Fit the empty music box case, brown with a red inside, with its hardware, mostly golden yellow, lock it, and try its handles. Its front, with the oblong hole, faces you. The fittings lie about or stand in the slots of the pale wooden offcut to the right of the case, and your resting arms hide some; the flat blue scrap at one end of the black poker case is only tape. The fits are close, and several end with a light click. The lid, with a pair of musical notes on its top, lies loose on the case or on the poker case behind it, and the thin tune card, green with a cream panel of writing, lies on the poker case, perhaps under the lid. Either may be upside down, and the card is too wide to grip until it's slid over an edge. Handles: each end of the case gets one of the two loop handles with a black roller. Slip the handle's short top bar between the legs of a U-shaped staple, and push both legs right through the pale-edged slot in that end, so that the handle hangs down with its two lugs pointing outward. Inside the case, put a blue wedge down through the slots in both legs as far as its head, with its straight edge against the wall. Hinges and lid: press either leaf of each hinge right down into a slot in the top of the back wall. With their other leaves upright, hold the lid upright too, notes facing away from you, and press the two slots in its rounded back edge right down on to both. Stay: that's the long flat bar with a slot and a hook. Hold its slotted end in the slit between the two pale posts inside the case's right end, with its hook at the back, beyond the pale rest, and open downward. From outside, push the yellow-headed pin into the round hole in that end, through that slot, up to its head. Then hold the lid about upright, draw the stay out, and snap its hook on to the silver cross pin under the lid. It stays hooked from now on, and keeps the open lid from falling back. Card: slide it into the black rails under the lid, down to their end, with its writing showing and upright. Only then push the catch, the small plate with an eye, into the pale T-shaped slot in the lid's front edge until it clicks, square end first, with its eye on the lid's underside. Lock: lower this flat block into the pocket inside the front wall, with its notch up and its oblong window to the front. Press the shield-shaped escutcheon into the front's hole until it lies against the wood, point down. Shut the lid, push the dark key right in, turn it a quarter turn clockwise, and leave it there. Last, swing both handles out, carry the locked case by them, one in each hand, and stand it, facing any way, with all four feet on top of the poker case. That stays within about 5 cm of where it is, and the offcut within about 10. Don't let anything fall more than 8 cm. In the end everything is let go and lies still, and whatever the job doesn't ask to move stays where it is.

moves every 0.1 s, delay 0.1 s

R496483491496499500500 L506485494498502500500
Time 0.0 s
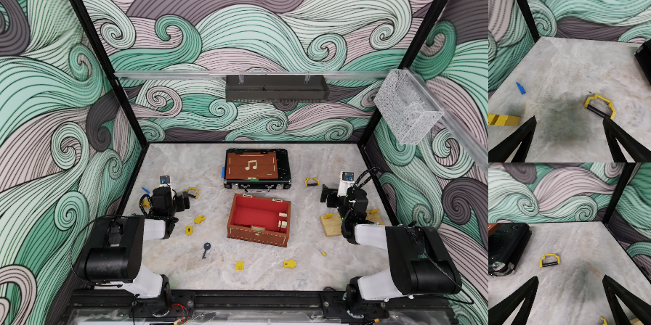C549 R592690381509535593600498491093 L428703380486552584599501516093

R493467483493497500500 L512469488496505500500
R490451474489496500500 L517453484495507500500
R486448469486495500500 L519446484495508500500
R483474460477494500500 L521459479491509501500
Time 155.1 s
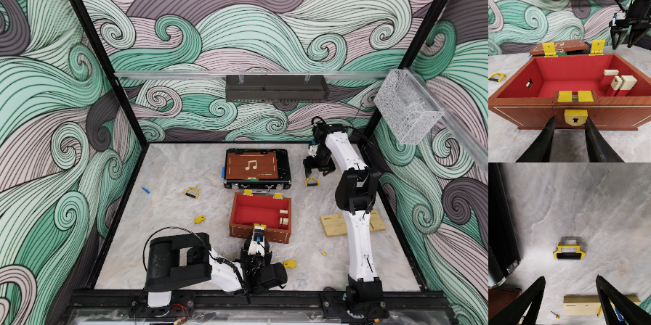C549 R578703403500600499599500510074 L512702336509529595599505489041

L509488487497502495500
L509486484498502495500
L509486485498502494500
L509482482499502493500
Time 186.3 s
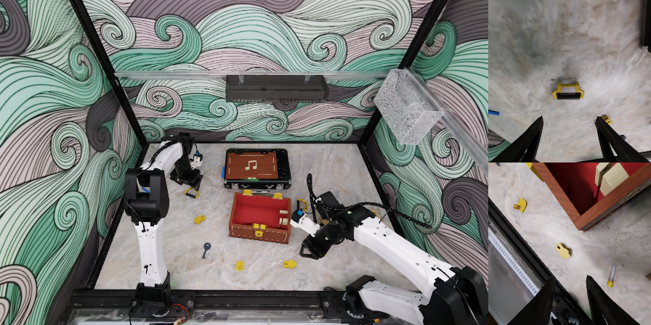C549 R551697319461592499564528571046 L444702388500600499593500462074

R483501494518471513500
R483501496518472513500
R484501497519472513500
R485501499519472513500
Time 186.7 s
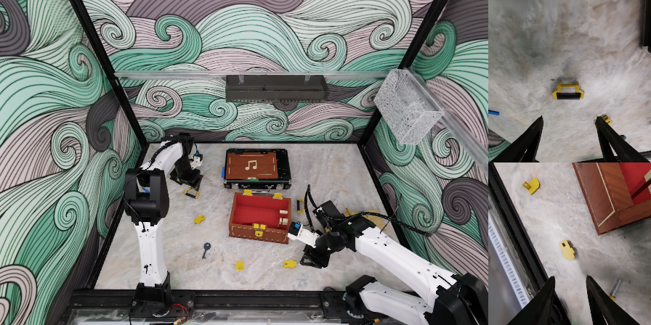C549 R550702315457590498543522588046 L444702388500600499593500462074

R485500501519472514500
R485500502519473514500
R486496504516479512500
R487494505513484511500
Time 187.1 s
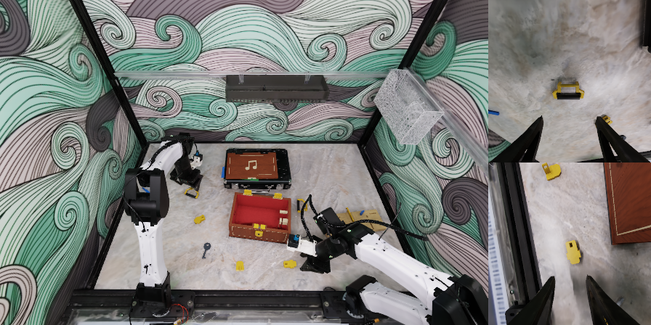C549 R549707312452588497519513597046 L444702388500600499593500462074

R487493507511488511500
R488496506509490510500
R489498505508492510500
R489497505508492509500
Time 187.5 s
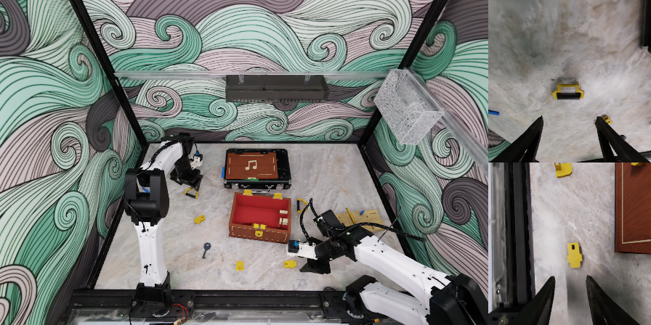C549 R548709312450587498508507599046 L444702388500600499593500462074

R489497506508492509500
R489494506507494509500
R490492506505495509500
R490489506504497509500
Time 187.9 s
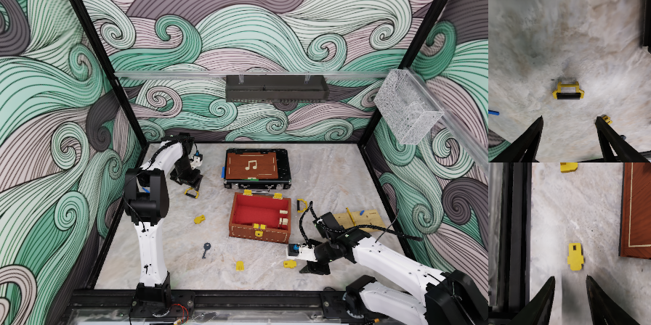C549 R548712312449586498503504600046 L444702388500600499593500462074

R490489506504497508500
R490488505504498508500
R490489504503498508500
R491490504503498507500
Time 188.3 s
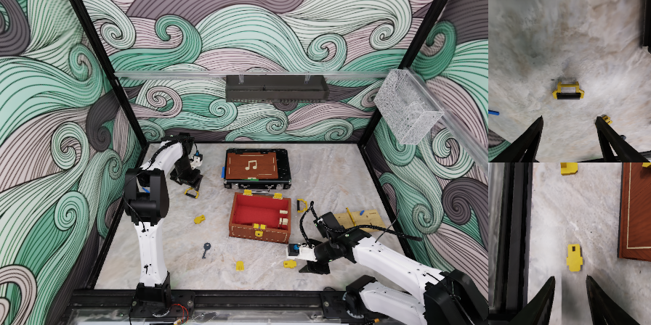C549 R548711313447585499502503600046 L444702388500600499593500462074

R494492503502499505500
R496495502502499503500
R498497502
R499498501
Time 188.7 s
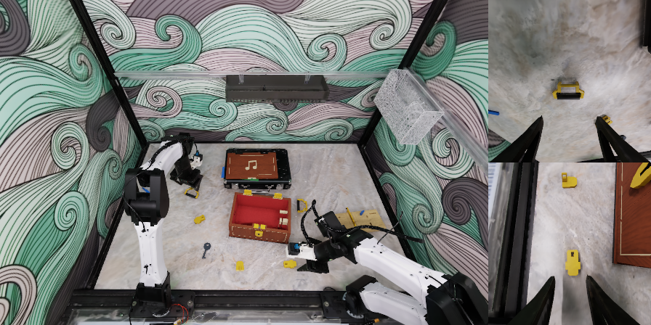C549 R546709313443582500500501600046 L444702388500600499593500462074

hold
hold
R501506502
R501511503500499499500
R502514503
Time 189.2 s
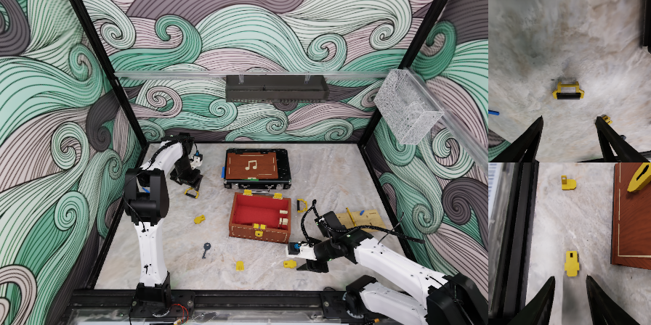C549 R545709314442582500500499600046 L444702388500600499593500462074

R502515501
R502514499
R501512500
R501513499
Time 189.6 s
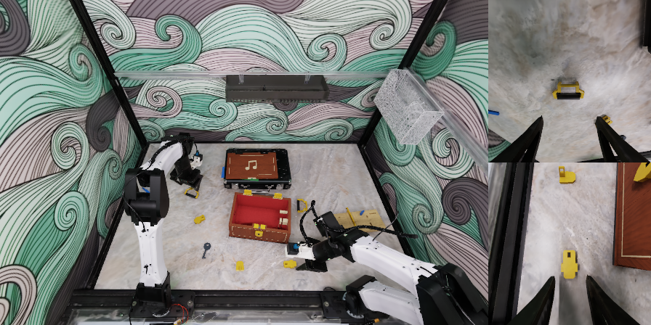C549 R546712315443582500499500600046 L444702388500600499593500462074

R502513499
R502512498
R502508498
R501506498
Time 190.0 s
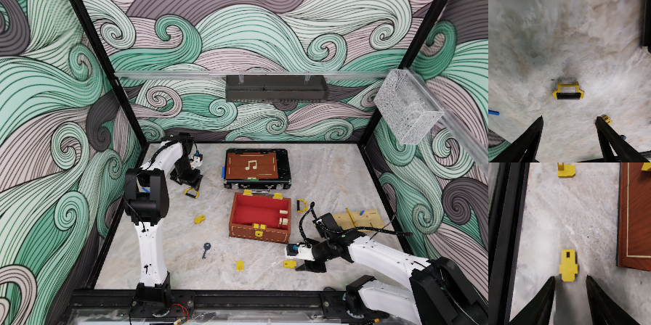C549 R546715315443582500499499600046 L444702388500600499593500462074

R501505497
R502505497
R502505496
R502505495
